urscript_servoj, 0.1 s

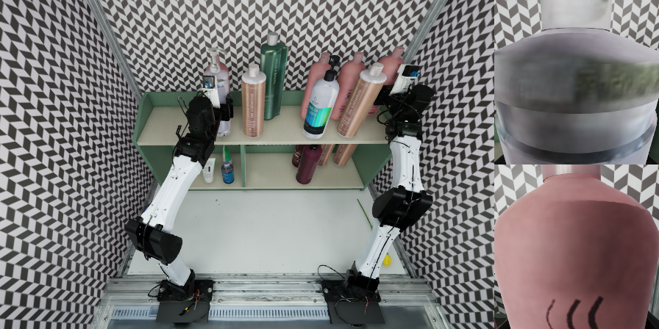R joints -18 122 135 -3 -23 6, 604 -427 501, 98 9 15, 9 -100 -3, 79. L joints -21 97 110 -9 -15 2, 498 171 518, 99 -8 7, -8 -100 -1, 76. Camera -110 65 899, 63 1 -78, 0 -100 -1
servoj([-0.3218, 2.1223, 2.3541, -0.0468, -0.3952, 0.0982]) # right
rq_move(41) # right
servoj([-0.3584, 1.6876, 1.9264, -0.1523, -0.2651, 0.0363]) # left
rq_move(51) # left

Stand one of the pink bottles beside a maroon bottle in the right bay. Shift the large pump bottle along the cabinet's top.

servoj([-0.3206, 2.1055, 2.3427, -0.0246, -0.3856, 0.0952]) # right
rq_move(148) # right
servoj([-0.3586, 1.6757, 1.9281, -0.1279, -0.2654, 0.0329]) # left
rq_move(159) # left
